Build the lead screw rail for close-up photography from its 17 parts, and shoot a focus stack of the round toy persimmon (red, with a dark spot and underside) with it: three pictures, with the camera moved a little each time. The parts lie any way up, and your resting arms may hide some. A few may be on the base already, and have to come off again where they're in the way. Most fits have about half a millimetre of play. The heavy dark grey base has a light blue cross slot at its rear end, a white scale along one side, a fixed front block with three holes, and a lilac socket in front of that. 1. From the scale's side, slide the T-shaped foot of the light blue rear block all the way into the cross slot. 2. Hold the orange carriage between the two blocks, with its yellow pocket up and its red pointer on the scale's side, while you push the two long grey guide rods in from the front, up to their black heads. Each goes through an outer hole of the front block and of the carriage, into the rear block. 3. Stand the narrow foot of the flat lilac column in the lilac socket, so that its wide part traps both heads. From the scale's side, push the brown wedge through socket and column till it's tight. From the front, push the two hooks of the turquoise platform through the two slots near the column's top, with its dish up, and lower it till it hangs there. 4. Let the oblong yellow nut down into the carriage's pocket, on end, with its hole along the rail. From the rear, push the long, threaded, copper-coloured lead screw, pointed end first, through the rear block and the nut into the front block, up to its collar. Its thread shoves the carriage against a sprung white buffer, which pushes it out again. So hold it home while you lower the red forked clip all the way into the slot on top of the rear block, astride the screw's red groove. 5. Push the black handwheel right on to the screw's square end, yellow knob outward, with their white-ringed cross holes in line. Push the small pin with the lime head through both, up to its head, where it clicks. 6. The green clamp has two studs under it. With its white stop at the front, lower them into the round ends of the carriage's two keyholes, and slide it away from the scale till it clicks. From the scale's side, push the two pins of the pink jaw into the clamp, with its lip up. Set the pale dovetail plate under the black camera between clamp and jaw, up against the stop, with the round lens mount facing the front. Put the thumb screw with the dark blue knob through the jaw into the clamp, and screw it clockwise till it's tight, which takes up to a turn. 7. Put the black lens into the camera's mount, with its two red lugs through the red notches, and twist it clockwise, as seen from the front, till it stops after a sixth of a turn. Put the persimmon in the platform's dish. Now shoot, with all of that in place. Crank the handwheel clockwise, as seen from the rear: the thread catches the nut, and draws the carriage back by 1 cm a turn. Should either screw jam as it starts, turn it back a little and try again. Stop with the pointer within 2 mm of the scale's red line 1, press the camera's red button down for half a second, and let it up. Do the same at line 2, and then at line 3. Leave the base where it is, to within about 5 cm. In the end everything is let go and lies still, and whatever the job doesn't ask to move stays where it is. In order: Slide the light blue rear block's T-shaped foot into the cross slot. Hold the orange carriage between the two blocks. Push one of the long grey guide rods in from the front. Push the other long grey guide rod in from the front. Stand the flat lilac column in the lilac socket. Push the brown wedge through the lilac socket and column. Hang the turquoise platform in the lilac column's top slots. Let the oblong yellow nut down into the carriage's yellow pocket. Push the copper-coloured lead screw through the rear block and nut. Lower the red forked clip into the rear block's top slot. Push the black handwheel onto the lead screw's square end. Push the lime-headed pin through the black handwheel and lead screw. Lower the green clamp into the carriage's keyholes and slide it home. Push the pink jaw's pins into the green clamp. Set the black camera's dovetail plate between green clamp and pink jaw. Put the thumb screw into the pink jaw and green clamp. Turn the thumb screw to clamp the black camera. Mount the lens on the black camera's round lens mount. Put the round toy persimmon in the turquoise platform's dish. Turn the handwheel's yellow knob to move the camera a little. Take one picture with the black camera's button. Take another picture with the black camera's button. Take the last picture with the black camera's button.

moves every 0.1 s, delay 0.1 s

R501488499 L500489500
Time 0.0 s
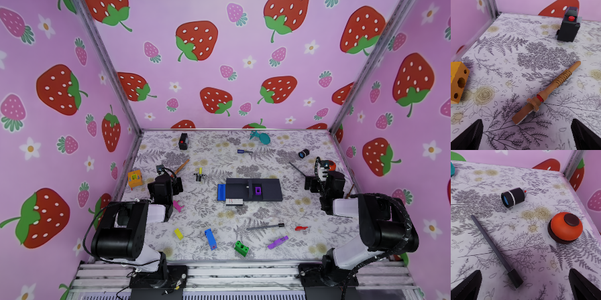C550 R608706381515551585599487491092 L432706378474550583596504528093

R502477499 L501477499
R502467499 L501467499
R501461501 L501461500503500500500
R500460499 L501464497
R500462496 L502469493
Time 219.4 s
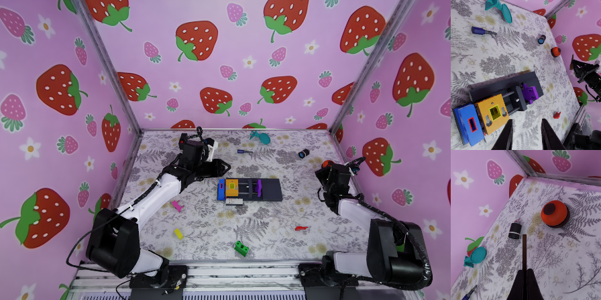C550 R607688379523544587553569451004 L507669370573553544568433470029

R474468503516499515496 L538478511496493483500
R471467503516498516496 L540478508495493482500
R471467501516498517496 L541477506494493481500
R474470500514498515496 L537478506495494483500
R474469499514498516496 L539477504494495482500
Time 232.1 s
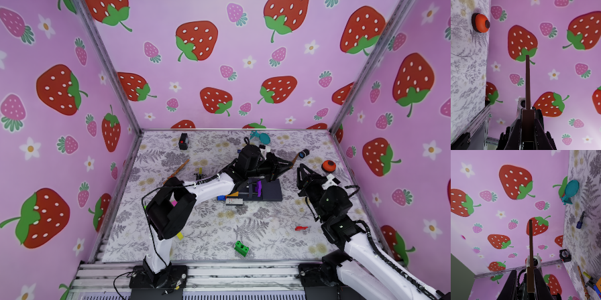C550 R570658361482505598480598491018 L563659365596516521513402515012

R501511500
R500508500
R500505500
R500503500
hold
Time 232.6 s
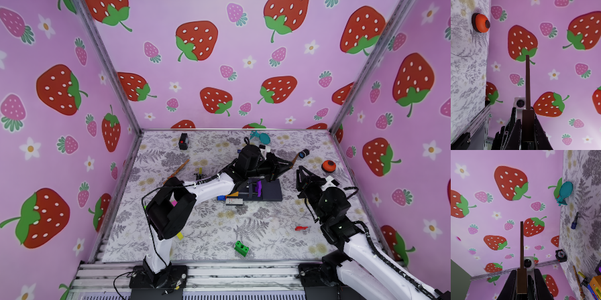C550 R570661361482508598481598489018 L563659365596516521513402515012

hold
hold
R502501491499500498512 L499488499499493501490
R504503481499500495512 L497477498498485502490
R507499481499499489507 L494470494497479505490
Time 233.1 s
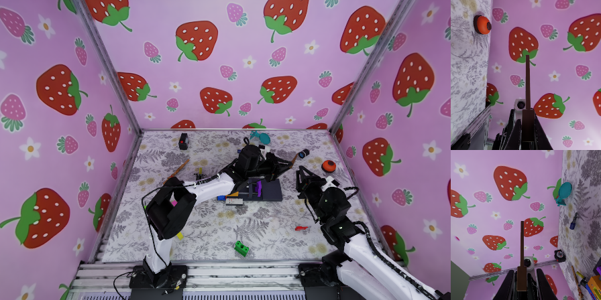C550 R571661359481508598483598489029 L563661367594519526515403517012

R508497487499498482500 L491460489497476505490
R507502495497498477500 L485458488498475506490
R505503497496496474500 L481464491498474507490
R504498497497495474500 L477475490498474510490
R504497498498494474500 L474483487499474513490
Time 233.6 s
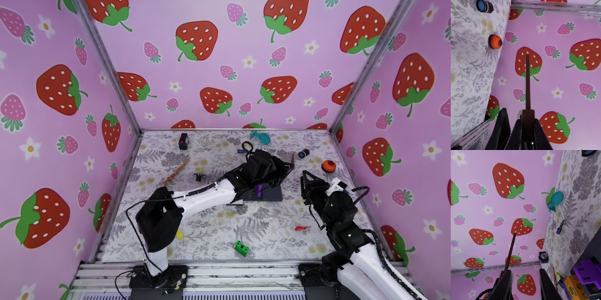C550 R573663355481516597508599486029 L560655360582532548522406524012

R503499499498492474500 L471489483500477516490
R503502499497492474500 L469491481501478517490
R502502499497491474500 L467494480503481520490
R501500498497490474500 L467497479505484521490
R502498498498489475500 L468501479506487523490
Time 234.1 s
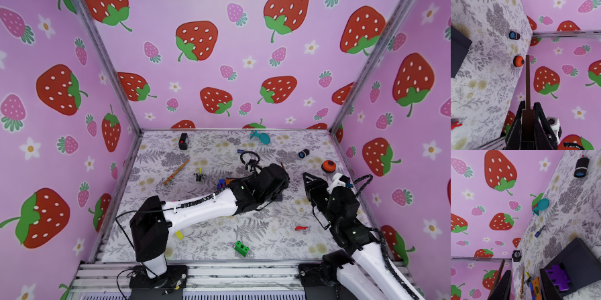C550 R575666355480528594540590482029 L553659351559550563541414529012

R502498498498489475500 L468504479507489524490
R502499497498488475500 L471506480508492525490
R502499497497487476500 L473508481508495526490
R503499496498487476500 L475510482508497526490
R502498496498486477500 L478513483508499526490
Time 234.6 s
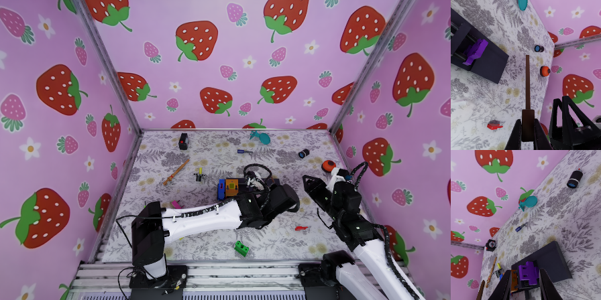C550 R577669354479539589567572484029 L545666341538560570564428527012

R501499495498485477500 L481520484507501528490
R502498495498484478500 L482524485507503529490
R502498495498483478500 L483527486506504529490
R502498494498482479500 L483528487506505529490
R500499494498481480500 L484531488505506529490
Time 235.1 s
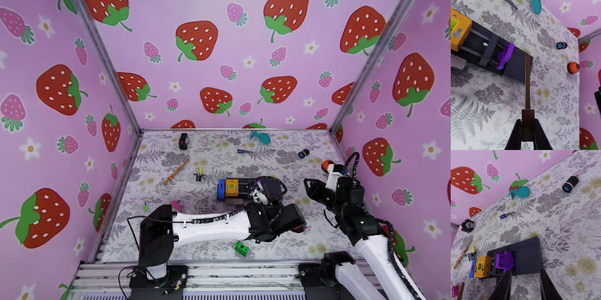C550 R580672352476552582588547496029 L541679334520567572587454518012

R500499493498481480500 L484535489504507530490
R500499493498480481500 L484538492503508530490
R500499492498479482500 L485541494503509529490
R500498493498480484500 L486542500502509526490
R499498492498480486500 L488543505500508523490
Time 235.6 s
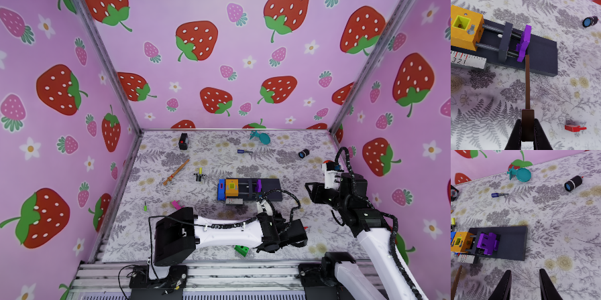C550 R581675350473562574595527512029 L538694331507571570598481509012

R498496493499482489500 L492537508500507519490
R498496493499482490500 L494536513499506515490
R498496492500481491500 L494536517499504513490
R498495494500483492500 L494532517499503510490
R498495493500481493500 L495527517499503508490
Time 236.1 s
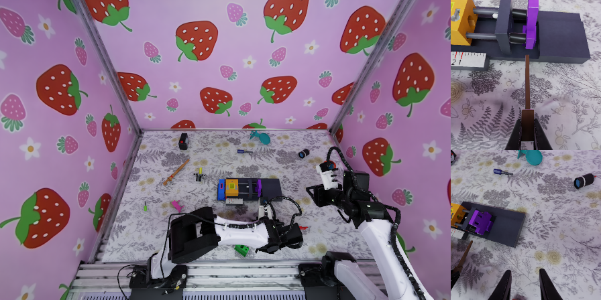C550 R583678348468570564594513532029 L537711335499572569600500501012

R497495493500481494500 L496521515499503505490
R497494493501482495500 L498515514500502503490
R496494491501480495500 L500507509
R495494490501477495500 L502500503501500502490
R496493490501474496500 L501497500
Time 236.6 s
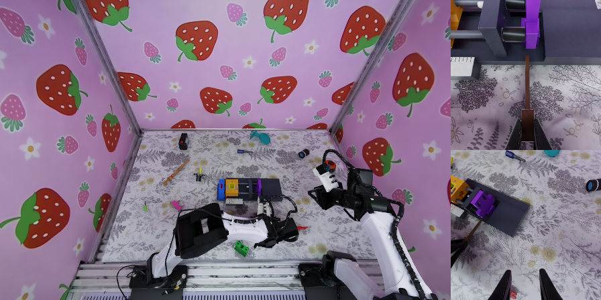C550 R584679346463574556587506549029 L537716339499573569600502499012

R495493489502472497500 L501496500
R495492488504471499500 L499496501
R493491487505470500500 L498497501
R491493487503478502500 L498497501
R489495488501485503500 L498497501
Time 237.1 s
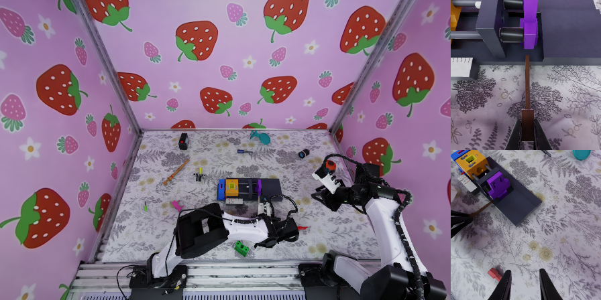C550 R586679344452576544568500573029 L537715339499573569600502499012

R489496489500492503500 L498497501
R491495492499496504500 L498498501
R492494494499498504500 L498499501
R493494495499499505500 L499499502
R493494496499500505500 L499499502
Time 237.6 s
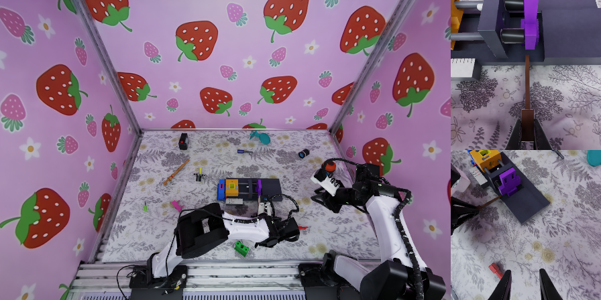C550 R585679342450576542563499577029 L537715339497573569600504500012

R493494496499500505500
R493494496499500505500
R494494496499500504500
R496495497499500503500
R498496499
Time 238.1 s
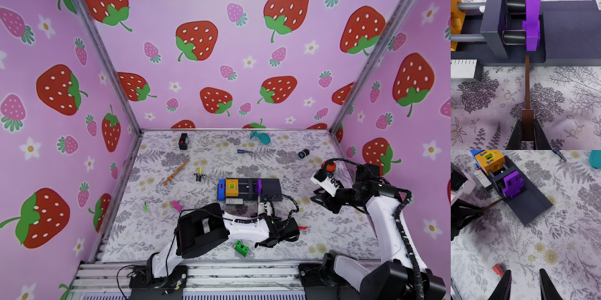C550 R584679341447575541563502578029 L537715339497572569600504500012

R500497501
R500498502
hold
hold
hold
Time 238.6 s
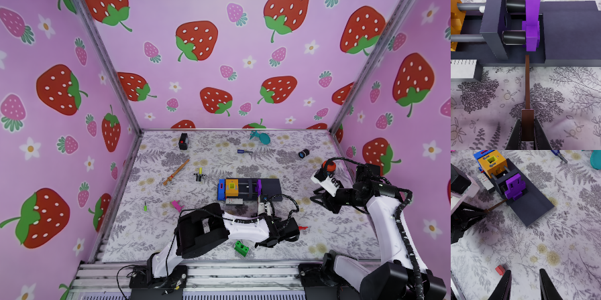C550 R583678341447574541563503578029 L537715339497572569600504500012

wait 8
L500500502
L501499505501500499490
L502499507
L502499509
L501499511
L501499512500501500490
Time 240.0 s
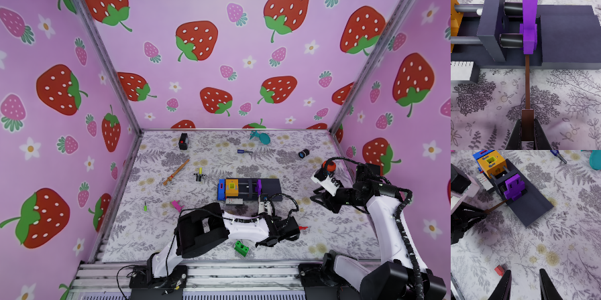C550 R583678341447574541563502578029 L538714341498572570600502501012

L502500512
L502501508
L501502504
L501503501
L502503501
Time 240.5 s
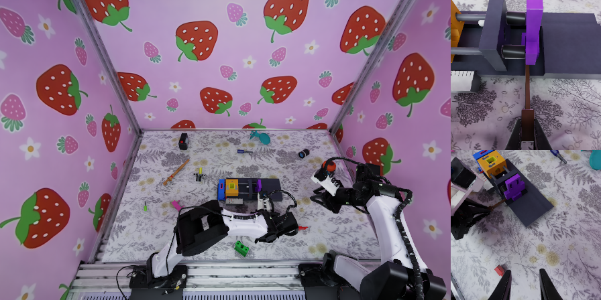C550 R583678341447574541563502578029 L537714344498571570600502501012

L501503501
L501503501
L501503501
L501502501
L501502501
hold
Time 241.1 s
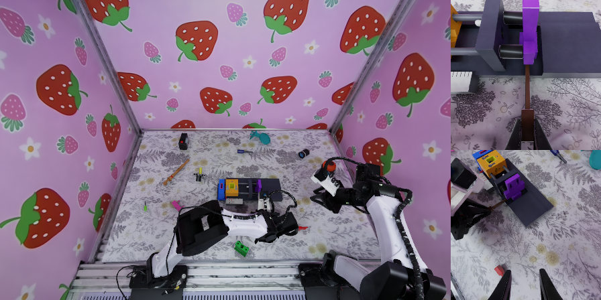C550 R583678341447574541563502578029 L538714344499571570600501500012

L499502500
L499503498
L499502498
L499502498
L499502498
L499502498
L499502498
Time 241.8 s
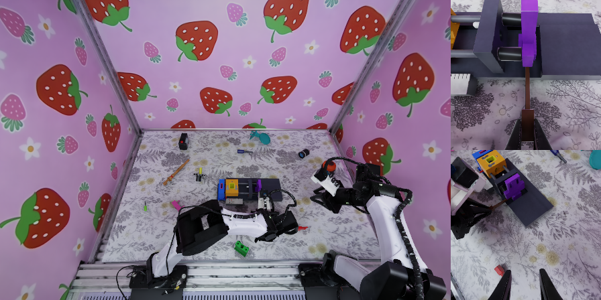C550 R583678341447574541563502578029 L538714344499572570600501500012

L499501498
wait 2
L499500500
L500501501
L501500502500501500490
L501499502
L502499502
L502498503
L503498506
L504497509501501499490
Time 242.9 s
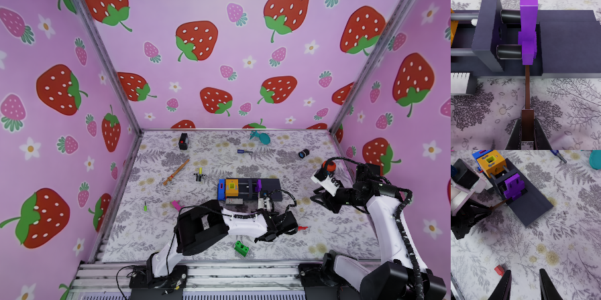C550 R583678341447574541563502578029 L538715344499572569600502499012

L505496510
L506495512
L505495514
L506495514501500497490
L506495513
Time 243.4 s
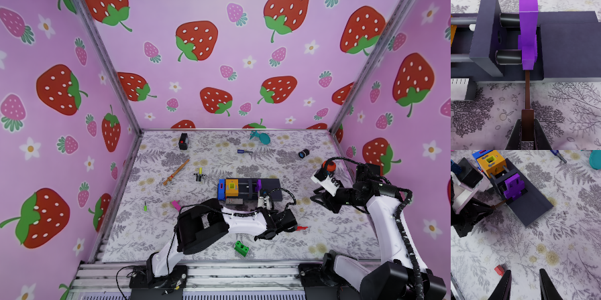C550 R583678341447574541563502578029 L538715346499572570600503498012

L505496514
L506496512
L506496512
L505496513
L505496512
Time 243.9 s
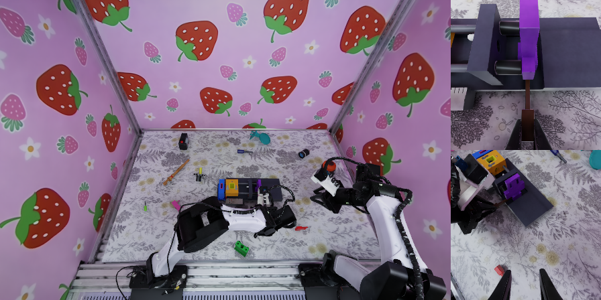C550 R583678341447574541563502578029 L538715349499572570600503498012

L505496512502500498490
L505495513
L505494514502499498490
L505494514503499498490
L504493514503499498490
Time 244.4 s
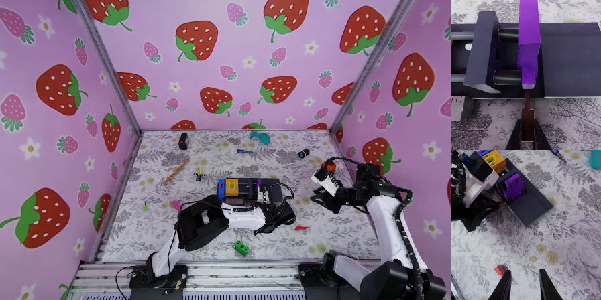C550 R583678341447574541563502578029 L538715352499572570600502499012

L504493515503499498490
L504492516503499498490
L504492516503499498490
L503491516504499498490
L503491516504499498490
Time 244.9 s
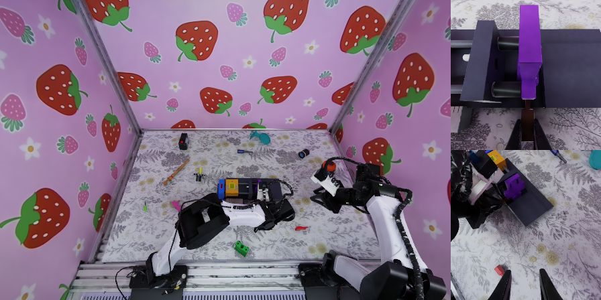C550 R583678341447574541563502578029 L538715354499571570600502499012

L503490518504498497490
L503490519505498497490
L502493518504498497490
L501495516503498498490
L500496516503498498490
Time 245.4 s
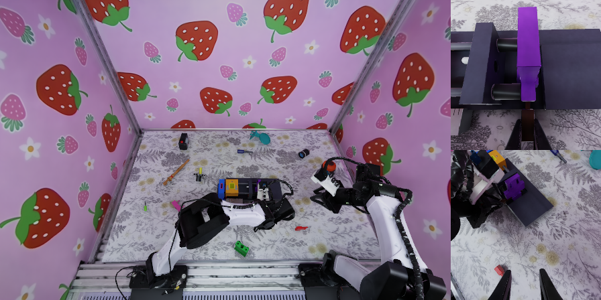C550 R583678341447574541563502578029 L538715355499571570600503498012

L501496513503498498490
L501496510502498498490
L501496507502499498490
L501497504
L502497501501499498490
L502498498
L502498496500500498490
L502498494
L501499494
L501500497
L500501500
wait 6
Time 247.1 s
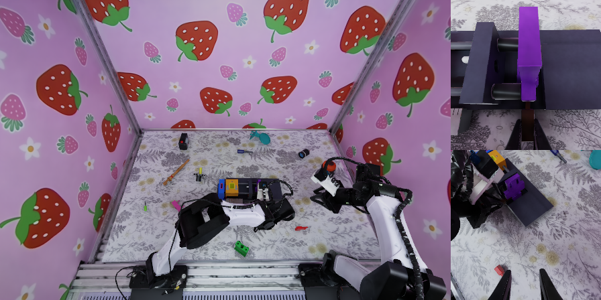C550 R583678341447574541563502578029 L538715355499571570600503499012

hold
L501501499499500500525
L501501499499500500525
L501500500499500500520
hold
hold
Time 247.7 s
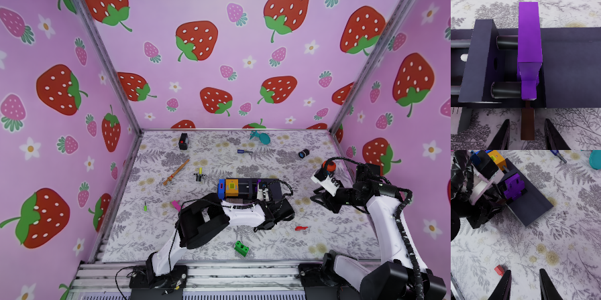C550 R583678341447574541563502578029 L538716354499572569600503498036

L502499500
L502498501
L502498501
L502497502
L503497501
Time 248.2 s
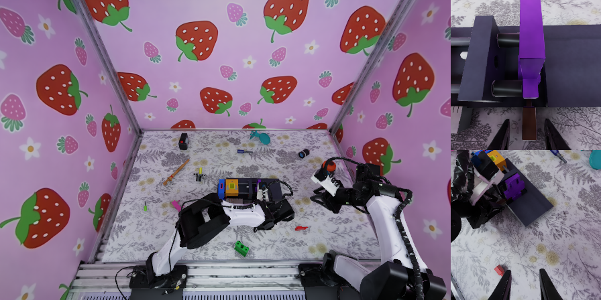C550 R583678341447574541563502578029 L538716354499572569600503498036

L503497501
L502498501
hold
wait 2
R501498515501501501540 L500493495
R501496529502502503540 L500487489
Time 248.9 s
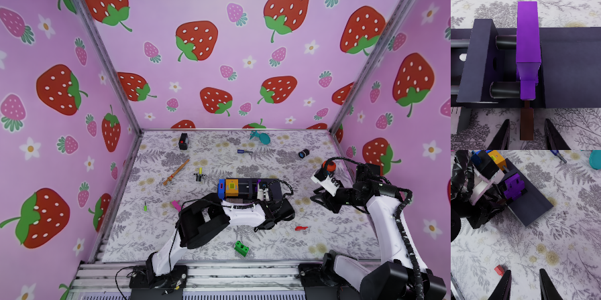C550 R584678342447574541563503577047 L538716354499572569600503499036

R501495534503503503540 L500485488
R502494540505504504521 L500477487
R502492543506504505511 L499469488501501498500
R503492549506505506500 L497461489501501497500
R500492538506503505500 L498462492501501496500
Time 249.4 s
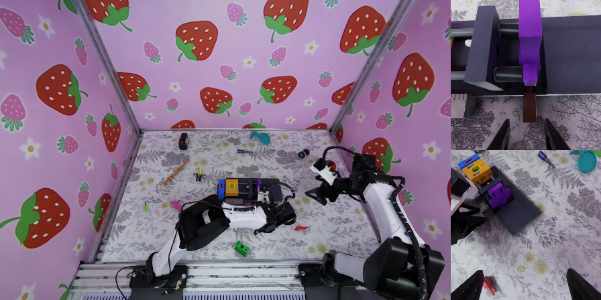C550 R586678356447572544567504574088 L537714350497573568600506498036

R498493537506503506500 L488463501499502498500
R497493539506502507500 L478466509496503501500
R498494547506503508500 L469466515494504503500
R497494539505502507500 L470472514494504503500
R496494540506502507500 L466476511494506504500
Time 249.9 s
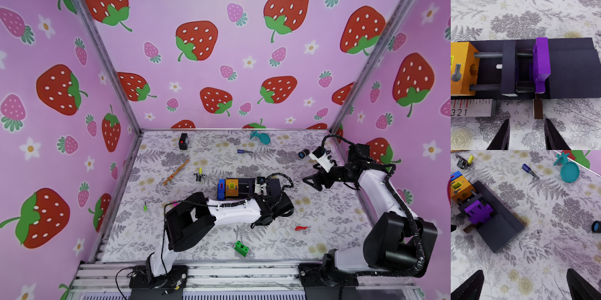C550 R587680370445568548570507571088 L531702355498575566600504498036

R495494542506502507500 L464480507492509506500
R495497549506502508500 L460480507491510506500
R495497537505502506500 L470481505493509504500
R494498538505502507500 L469481505493509503500
R493498540506501507500 L467483502493511503500
